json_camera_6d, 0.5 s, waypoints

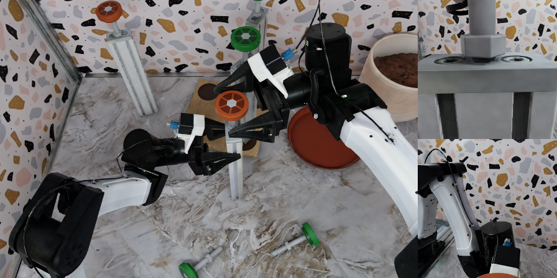R 34 -51 579, -96 27 -3, -25 -84 49, 86. L 50 8 698, 97 -14 -19, 2 86 -51, 61. Camera 853, -8 -51 -85
{"right": {"position": [0.034, -0.051, 0.579], "rotation": [-0.104, -0.477, -0.873, -0.248, -0.837, 0.487], "gripper": 0.086}, "left": {"position": [0.050, 0.008, 0.698], "rotation": [-0.232, -0.492, -0.839, 0.025, 0.859, -0.511], "gripper": 0.061}}

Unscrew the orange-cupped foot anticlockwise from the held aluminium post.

{"right": {"position": [0.039, -0.060, 0.583], "rotation": [-0.119, -0.496, -0.860, -0.143, -0.849, 0.509], "gripper": 0.088}, "left": {"position": [0.050, 0.008, 0.698], "rotation": [-0.233, -0.492, -0.839, 0.026, 0.859, -0.511], "gripper": 0.020}}
